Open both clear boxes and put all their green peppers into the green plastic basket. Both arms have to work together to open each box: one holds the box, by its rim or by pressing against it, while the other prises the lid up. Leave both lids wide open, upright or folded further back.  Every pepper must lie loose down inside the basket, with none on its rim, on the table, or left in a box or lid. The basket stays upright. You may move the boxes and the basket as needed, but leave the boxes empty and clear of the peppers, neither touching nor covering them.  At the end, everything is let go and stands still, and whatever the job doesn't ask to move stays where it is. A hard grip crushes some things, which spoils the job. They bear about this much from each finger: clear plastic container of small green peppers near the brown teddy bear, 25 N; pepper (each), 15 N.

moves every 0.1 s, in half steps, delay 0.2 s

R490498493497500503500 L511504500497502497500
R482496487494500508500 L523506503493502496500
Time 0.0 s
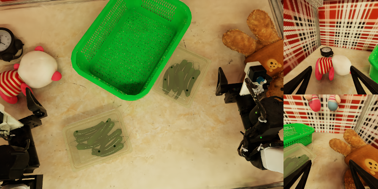C574 R567662317490521597599496511096 L410650294466505594594499535095

R462494470489500517491 L547512504486506489495
R443492455482500527491 L562514506480508483495
R436502442475500531486 L565520506475508480493
R444514438467504532491 L561530507467504479495
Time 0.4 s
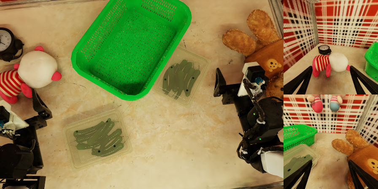C574 R561658314485522596599501515088 L417652295471511595595498530090

R459530445466506528495 L545536503467502482500
R462536442463508528491 L541540499463502483500
R462534439462508530491 L538538496463502483500
R463524443467508527495 L537528497467502484500
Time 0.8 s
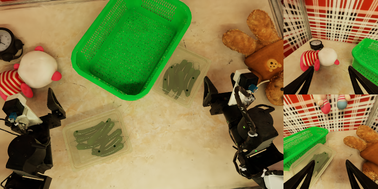C574 R551656306478527594597516518077 L426653296477524594597494525086

R463516443469508528491 L537522497469502483492
R460512443470508530491 L535524493466502483492
R463504449475508528495 L533518493470502484500
R462502448476510530491 L533514493470504484500
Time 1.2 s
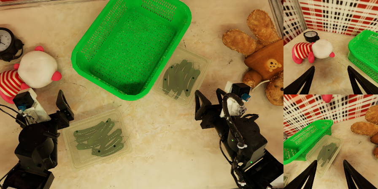C574 R541659295471539587593534516063 L433658296482542589597491524078

R462502445475510531491 L534514492469506483500
R465502448477510528495 L534510492472506483500
R466498446476510530490 L535508490469506483493
R463498443476512530490 L534512489466506483493
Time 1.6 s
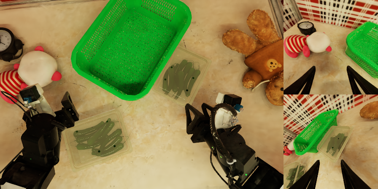C574 R532659284463545582587548513055 L437659295487555582597488523078

R466496446479510530495 L531512489467506484500
R466498446479512530492 L531516486466506483500
R468498445477512531492 L531518483463506483500
R468496448479512530495 L530514484466506486500
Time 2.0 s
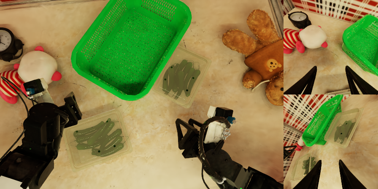C574 R525660274456549576580560508043 L442660295494567574596484522072

R465496448479512533500 L530508484466506486500
R463496446479512533500 L528508483465506484500
R465498448480510528500 L527508484466504486500
R462496448479512530500 L527506482465504484500
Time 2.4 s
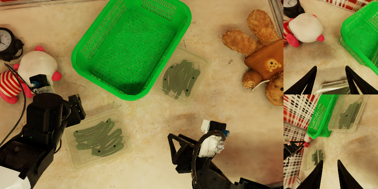C574 R517661263448550569570572501039 L446661294501578563596482522072

R459496448479512533500 L527506479462504484500
R460494452480512531500 L525504480466502486500
R458492452480512534500 L525502480463502486500
R453488453480512537500 L523502477463500486500
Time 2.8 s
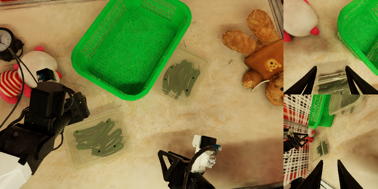C574 R511663252441552562562578493039 L450661293508586550595479522072

R451484453482510538500 L521500479465500487500
R466480475487510530500 L511502480473500490500
R469478480489510528500 L510502479476498493500
R470478482491510525500 L509502483477498491500
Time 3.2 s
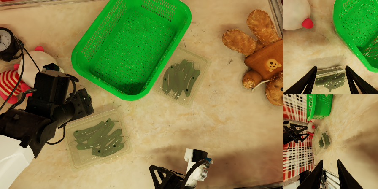C574 R505665244435551557552584484039 L454661291514592537594477523072

R469484477491508523500 L510498487479498493500
R472484480493508521500 L510496490482498493500
R476482487494508520500 L506496489483498494500
R480480491494508517500 L504498490486498494500
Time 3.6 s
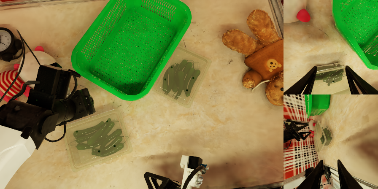C574 R502665240432548555545587479039 L455661290516594529594477525072

R482482493496506516500 L503498492487496496500
R482482493497506514500 L504498493487496496500
R482486490499506513500 L503496494487496496500
R483488491497506511500 L504496496487498496500
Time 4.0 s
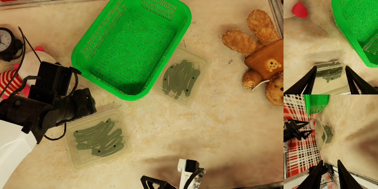C574 R499664238429546554540589476039 L456661289517595525594476526072

R486486497499506510500 L503496494490498496500
R490484501500506508500 L500496494493496499500
R492484503501506507500 L497498494493496499500
R494486503503504506500 L497496497496496499500
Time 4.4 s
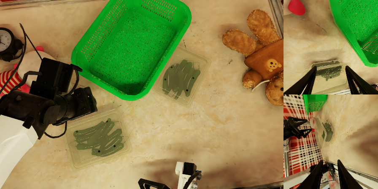C574 R498664236428545553537589474039 L457661289519596522593476526072

R494486503501504504500 L497496497
R494488503503504503500 L499496499
R496490501 L499496499
R499496501
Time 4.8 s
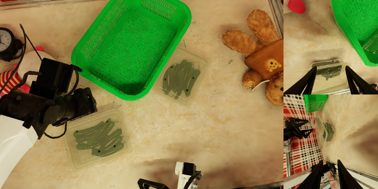C574 R497663236428544554535590474039 L457661289519596521593476527072

R503500503
hold
hold
hold
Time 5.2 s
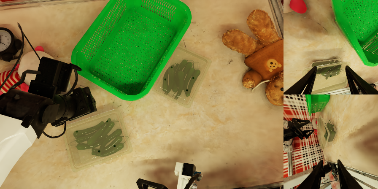C574 R497662237428543555534590474039 L457661289519596520593476528072

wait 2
R500504503 L499510501
R497504506 L499518501
R493506507 L497540500
R490508507 L497562497
R486506508 L500576489
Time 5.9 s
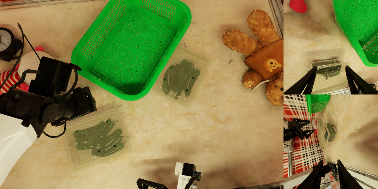C574 R497663237429543555535590475039 L457661289519596521593475528072

R482502507 L503572489
R480500506 L507552484499498499500
R479500504500494503500 L509536480496496499500
R479500504500494503500 L509526472486492500500
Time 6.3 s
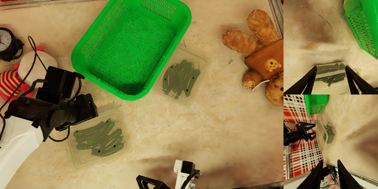C574 R496665239430544556535590474039 L456672286518597518593477530072

R477500506500494503500 L506526460475490500500
R477500506500494503500 L506526449463486500500
R477500506499494504500 L506520443459484499500
R480500503499492504500 L510510442458482497500
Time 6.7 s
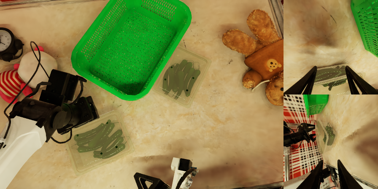C574 R495666241430544557535590474039 L456676283518598511591480537072

R482498501500492503500 L510506436458482497500
R484496499500492503500 L511504435456482496500
R486496497500494503500 L511502432455482494500
R487496496500494503500 L509502446465486496500
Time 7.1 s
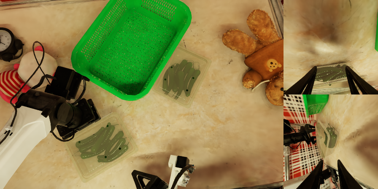C574 R494666242430544556535590474039 L457676278519598496586485548072

R489498497 L509500449467486496500
R490498496 L510500451470488496500
R492498497 L510500453470488496500
R494498497 L509500455472488494500
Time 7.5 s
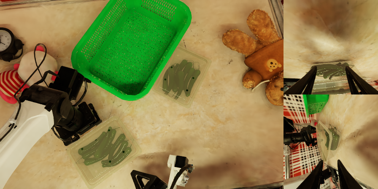C574 R493666242429543556534590474039 L459677273523596484582490556072

R496498499 L507498456473488496500
L506498458473488496500
L504498465477492497500
L503498469480492497500
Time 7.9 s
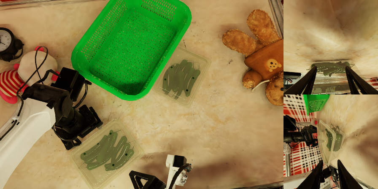C574 R492666241428543554534590475039 L460677269526594477579493561072

L503498469480494497500
L501496473484494499500
L500498475486496500500
L500498477489498500500
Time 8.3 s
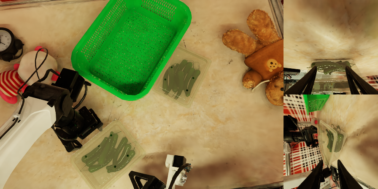C574 R492666241428543554534590475039 L460677268529592472577495563072

L499498479489498500500
L499498479489500500500
L499498479490500501500
L499498482492500500500
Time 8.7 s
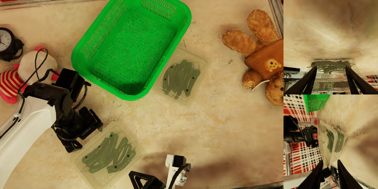C574 R492666241428543554534590475039 L461677267529591472577496564072

L499498487
L499500490
L500500494
L499502496
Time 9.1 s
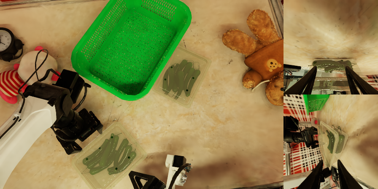C574 R492666241428543554534590475039 L460676266529590469576498564072

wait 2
L500502497
L501502496
L504502493
R500500500 L507502490
L511500489
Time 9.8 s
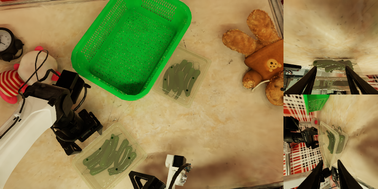C574 R492666241428543554534590475039 L460677265529590468576498564072

L514498489
L517496492
L520492494507500499500
L518490496507500499500
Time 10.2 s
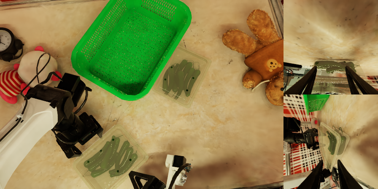C574 R492666241428543554534590475039 L461678262528589465576501565072

L518490499508500497500
L514490500508500497500
L511490503508498497500
R499498501 L511490503507500499500
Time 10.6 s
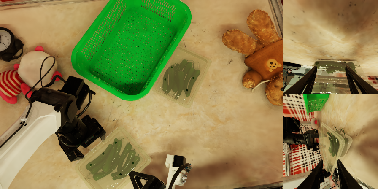C574 R492666241428543554535590475039 L462678261528589465576501565072

R497498503 L513490501507500499500
R494498506 L513490501507500499500
R492498508 L513490501507502499500
R490498513 L511492500506502497500
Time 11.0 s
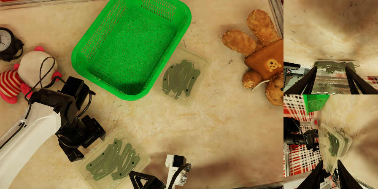C574 R492666241428543554535590475039 L462678261528590466576501565072

R486496514 L510496496
R486492514 L511498492
R484490513 L513498487496502496500
R484484513 L513498484494502494500
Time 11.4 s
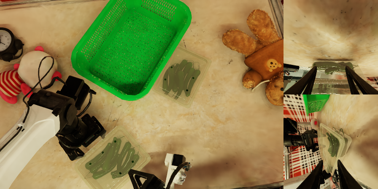C574 R491666242429544555535590474039 L462677263527592471576498565072

R484478513 L516496482493502493500
R486470511 L516496479492502494500
R487464510 L517496477490502493500
R486458508503498506500 L518496476490502493500
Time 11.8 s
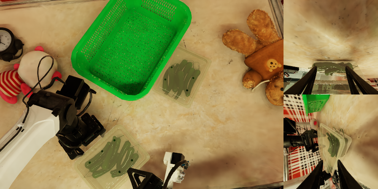C574 R491666243429545554537589474039 L462677263526593473575498566072

R484452510503500508500 L517496475490502493500
R484450510503500511500 L516496476490502493500
R487452507501500510500 L506496483493502496500
R497466503 L490498507
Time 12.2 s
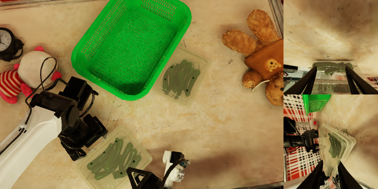C574 R489662244429545555536589473039 L466677259529590468577498564072

R500474500 L486502514507498504500
R500478500 L486502517507498504500
R500482500 L487502516507500504500
R500484500 L490504513507500504500
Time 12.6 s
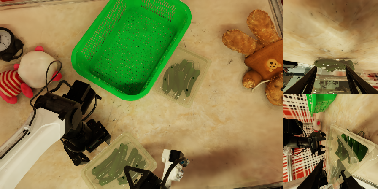C574 R489659245429544555535590473039 L466676258531589466576499565072

R497484500 L494504511506502503500
R497484500 L496502510
R497484500 L499502507
R497484500 L500500506
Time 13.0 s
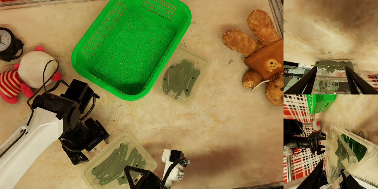C574 R489659245429545555536589473039 L465677259529590467576499565072

R497486500 L501500504
R496490499
R497496497
hold
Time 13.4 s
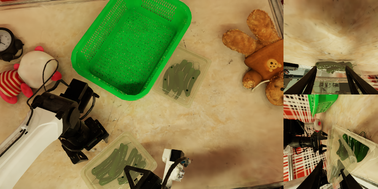C574 R489657245429543555535590474039 L465677260529590468577498564072

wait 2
L499492504
L496486507
R500496500 L487468510507500501500
R500492500 L479454507511502503500
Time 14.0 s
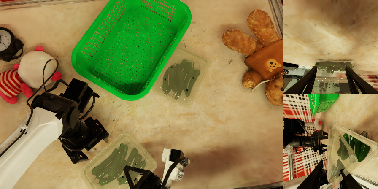C574 R489657245428543554535590474039 L465676261529590469576497564072

R500482500 L469434500521506507500
R497474500 L462420496530510510500
R496466501501500499509 L459414490537512511500
R497464503501502496509 L458416489540514514500
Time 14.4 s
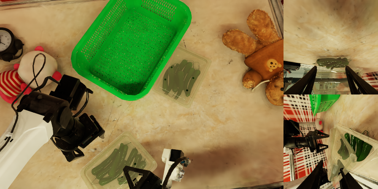C574 R489654245427542554534591474039 L462667262529594479578490562072

R501480504501502496505 L467446490525510511500
R499478510500502494500 L466450491525510514500
R494474517501502493500 L466446494528512514500
R483458528500502494500 L462426496540514514500
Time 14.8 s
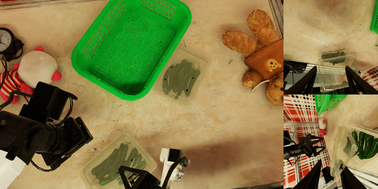C574 R487648245427542554533591474046 L457655261524597496581482556072

R475450534 L460412497547514513500
R469460540500498494500 L460412497548514514500
R466474540500496492500 L460418497544514516500
R475500525500496489500 L472446503531510514500
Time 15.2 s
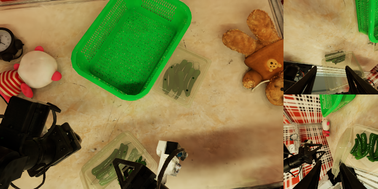C574 R483637251427539556529592474046 L451642259521596517585474546072

R472508525500496489500 L472446506531510514500
R465506532500496489500 L469440506535512513500
R469506528500498492500 L476448507530510510500
R465506535500498494500 L475434508535510510500
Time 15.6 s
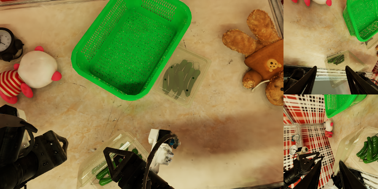C574 R478634256428541556532591474046 L447633258517593532589471536072

R462512538499496493500 L473430510538512513500
R466514531497496494500 L477446511531510511500
R462516538 L476442510533508510500
R459520538 L477440511533510510500
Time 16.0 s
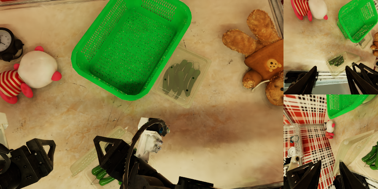C574 R473633263429542556533591474046 L443623257516586548591468527072

R446526548 L480444514531508509500
R443532554 L486448514528508509500
R445536549 L494466517520508506500
R445538547 L499476521514504503500
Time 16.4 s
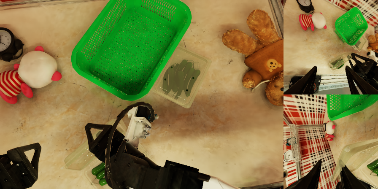C574 R467636270430545555535589473046 L439616255515580557593469520072

R450540544 L501484521511502503500
R453542541 L504484521511502500500
R475526523503498506500 L504484521510502499500
R493508504503498506500 L503486523510502499500
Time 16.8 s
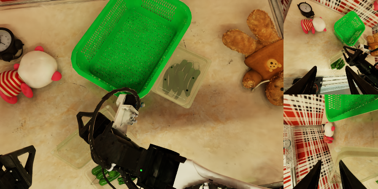C574 R461643277430546554537589472046 L438615255514579560594470518072

R521488482504494504500 L506486520508502500500
R547484468504490499500 L507490516507502499500
R567490462507480493500 L504494510
R568498463511472489500 L501496504
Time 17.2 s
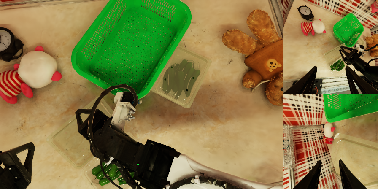C574 R463644277429545554537589474046 L438613257514577562594469517072

R568530466513462482500
R567554470514456475500
R564560468516452473495
R559554463514448475495
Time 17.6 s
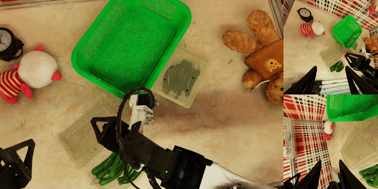C574 R474643272424546546545588485046 L438613258515576563594469516072

R557548460516446476494
R557548460514444475500
R557550458516444473500
R559554455514444472500
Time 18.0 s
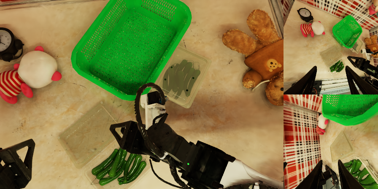C574 R484649269421552532556583503040 L438613258515576563594469516072

R559558452514444472500
R559560452511444472500
R555560451511446472500
R551556452509450475500
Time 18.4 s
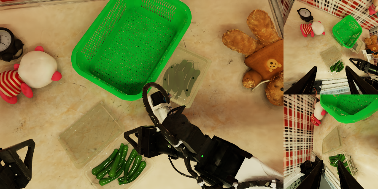C574 R493654266422560518562574524040 L438613258515576563594469516072

R544550453506458477500
R538544459504464482500
R534540463503470483500
R530536468500476486500
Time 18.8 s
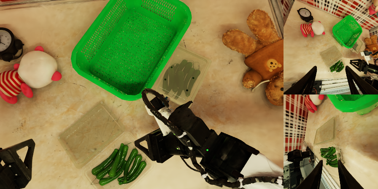C574 R499659261426567506563566541040 L438613258515576563594469516072

R528534472499480487500
R525530475499482490500
R525530475499484490500
R524530473499484490500
